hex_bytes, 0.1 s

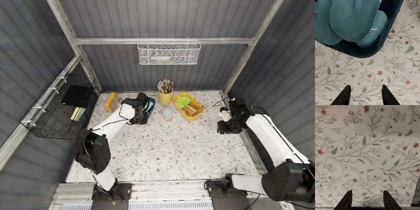R 377 642 322, -1 99 17, 100 0 2, 50. L -115 668 404, -1 97 24, 100 1 -1, 49. Camera 799, -1 78 63, 100 1 0

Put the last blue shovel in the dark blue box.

8008008008008008007607DC7F97EC80080F80E75E
